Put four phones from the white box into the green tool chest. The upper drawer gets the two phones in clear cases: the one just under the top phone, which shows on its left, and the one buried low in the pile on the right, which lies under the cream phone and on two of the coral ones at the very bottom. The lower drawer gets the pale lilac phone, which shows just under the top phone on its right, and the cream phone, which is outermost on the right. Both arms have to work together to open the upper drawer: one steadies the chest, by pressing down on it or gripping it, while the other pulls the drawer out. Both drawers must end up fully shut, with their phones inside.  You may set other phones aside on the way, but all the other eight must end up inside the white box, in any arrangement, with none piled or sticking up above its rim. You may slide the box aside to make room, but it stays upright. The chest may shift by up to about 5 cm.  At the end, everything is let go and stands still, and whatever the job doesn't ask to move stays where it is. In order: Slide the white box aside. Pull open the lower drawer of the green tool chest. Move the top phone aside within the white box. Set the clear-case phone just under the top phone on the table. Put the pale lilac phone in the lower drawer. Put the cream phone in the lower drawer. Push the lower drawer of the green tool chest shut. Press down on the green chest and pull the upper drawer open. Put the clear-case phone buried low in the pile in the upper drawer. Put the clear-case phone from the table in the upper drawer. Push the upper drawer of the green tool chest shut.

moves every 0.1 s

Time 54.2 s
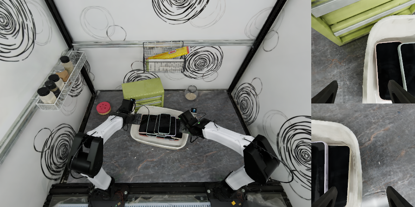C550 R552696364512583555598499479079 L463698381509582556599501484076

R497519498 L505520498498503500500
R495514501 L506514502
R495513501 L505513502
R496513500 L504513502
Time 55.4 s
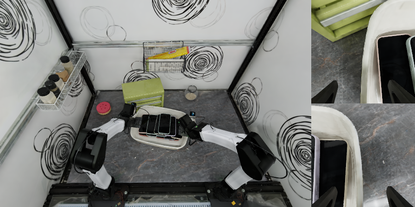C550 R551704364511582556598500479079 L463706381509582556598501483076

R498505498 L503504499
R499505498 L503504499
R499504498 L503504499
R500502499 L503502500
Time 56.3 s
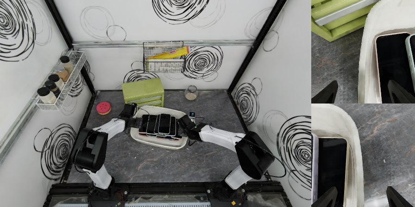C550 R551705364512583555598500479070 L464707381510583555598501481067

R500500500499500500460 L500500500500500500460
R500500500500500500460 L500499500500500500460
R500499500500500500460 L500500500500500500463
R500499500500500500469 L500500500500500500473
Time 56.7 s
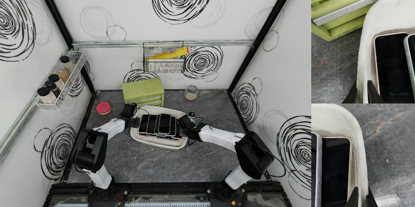C550 R549705364510583555598503479013 L465707381512583555598499481012

R505500499499501497487 L499500500500499501489
R505500499499499496488 L499500500501500502489
R505500499499499496488 L499500500501500502489
R507489498499499496490 L501489499
R509479497499499496490 L504479498
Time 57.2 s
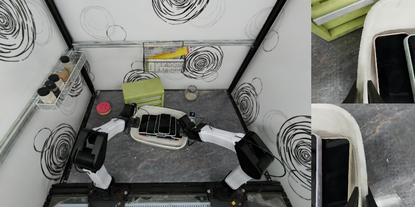C550 R549705364509583555597504477012 L465707380512583555598498481012

R513478494499498496490 L509479495
R517478491500498496490 L513478493
R521478490502497496490 L517478492502501503490
R523479490503497496490 L518478493503501503490
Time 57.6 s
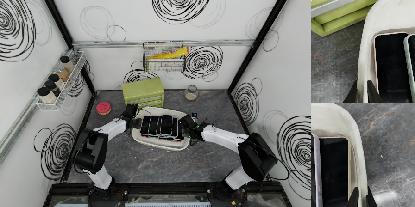C550 R553705361510586551597503476013 L468707377513585552598496482012

R523479492504497496490 L518478494504501503490
R522478495505497495490 L517478496505500504490
R521478497506496495490 L516478497506500504490
R521478497507496495490 L516478498507500504490
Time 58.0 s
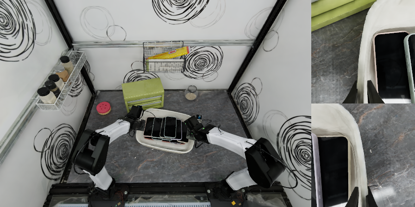C550 R559705357510587548597502476013 L474707374514586550598495481012

R521478498508496495490 L516478499507500504490
R521478499508497495490 L515478500508500504490
R521478500509496495490 L514478500508499504490
R520478501509496495490 L514478501508499504490
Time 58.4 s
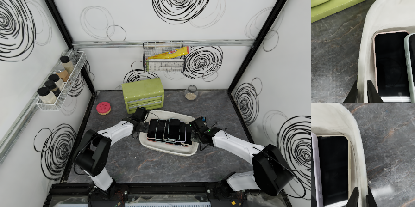C550 R565705353510588547597502475013 L480707370514586549598495481011

R520478502509496495490 L514478501509499504490
R520478503509496495490 L514478502509499504490
R520478504510496495490 L513478503509499504490
R519478504510496495490 L514478504509499504490
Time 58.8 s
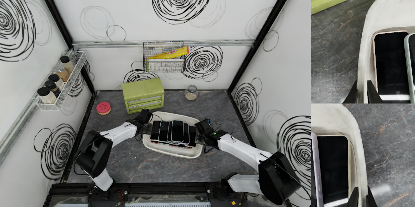C550 R570705350509588546597503476013 L485707367514586548598495480011

R519478504510496495490 L514478504510499504490
R519478505510496495490 L514478505510499504490
R519478506511496495490 L514478505510499504490
R519477506511496495490 L514478506510499505490
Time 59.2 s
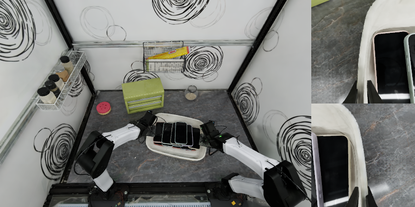C550 R575705346509588546597503476012 L490707364514586548598495480011

R519477507511496495490 L514478507510499505490
R519477507511496494490 L514478507510499505490
R519478508511496494490 L514478508510499505490
R519477508512496494490 L514478508510498505490
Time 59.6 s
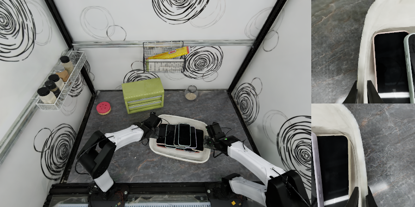C550 R580705343509589545597503475012 L495707361515587548598495480011

R520477509512496494490 L515478508510498505490
R520477509512496494490 L515477508510498505490
R518479510512495494490 L513479509510498505490
R517480511512495494490 L512481509511498505490
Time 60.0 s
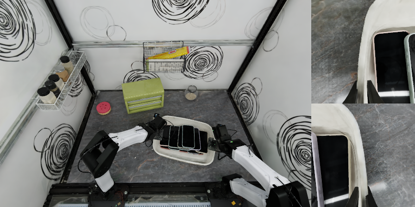C550 R585705340509589545597503475012 L501707358515587547598495479011

R512480514512495494490 L507481511511498505490
R508484516512495494490 L503484513511498505490
R505487518512496494490 L500487515510498505490
R505490518512496494490 L499490516510498505490
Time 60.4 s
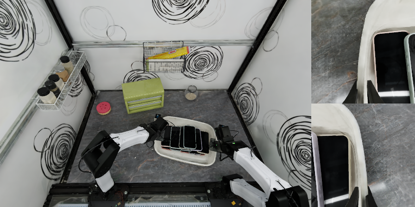C550 R587705340508589545597503475012 L502707358515587548598495480011

R505492518512496494490 L500493516510498505490
R505495518511496494490 L499496516510498505490
R505498518511496494490 L499499516510498505490
R505498518510496494490 L499499516510498505490
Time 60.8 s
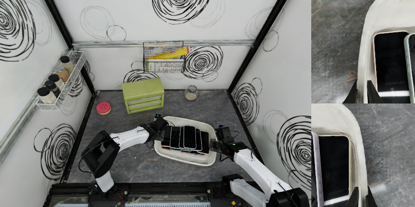C550 R587705340508588547597504476012 L502707358515587548598495480011

R504497518510497494490 L500499516510498505490
R504496518510497494490 L500499516510498505490
R504496518510497494490 L499499516510498505490
R505496518510497494490 L499499516510498505490
R505496518510497494490 L499499516510498505490
R505496518510497494490 L499499516510498505490
R505496518510497494490 L499499516510498505490
R505496518510497494490 L499499516510498505490
R505496518510497494490 L499499516510498505490
R505496518510497494490 L499499516510498505490
R505496518510497494490 L499499516510498505490
R505496518510497494490 L499499516510498505490
R505496518510497494490 L499499516510498505490
R505496518510497494540 L500499516510498505540
R505496518510497494540 L499499516510498505540
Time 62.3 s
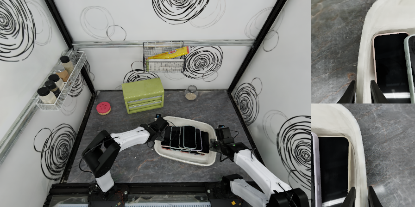C550 R588706341510587549598500479036 L503707359513585550598497479035

R503496516509498496529 L499499513509498504530
R498493513508500501500 L495495507505498502500
R496491511507501504500 L495495502
R496494507505502504500 L496498498
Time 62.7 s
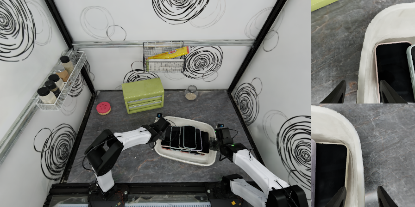C550 R589705344513583554598497481051 L503707362510582557598502480051

R496497502502502504500 L497499497
R497484500500501503500 L498483497
R498470498499501503500 L498468497
R486455499498500503500 L497447499499498497500
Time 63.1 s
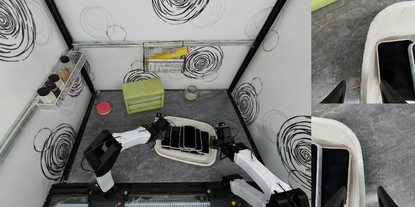C550 R588700345513582556598499480051 L502704362509583556598503481051

R473447499497499503500 L498431504501496494500
R462468495494499502510 L495446505502493491500
R461491490491500500510 L489469504501490491500
R464508488489502499506 L484491504499488491500
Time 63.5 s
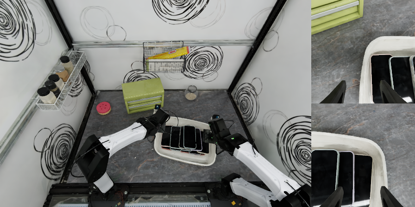C550 R574688347506582557599502487060 L502687364513578561599495485051

R479508490491504498500 L488499503498490493500
R477501496495504499517 L489500504500490491500
R472497499497504499517 L491497507503489488500
R462498499496502499509 L490496510504487486500
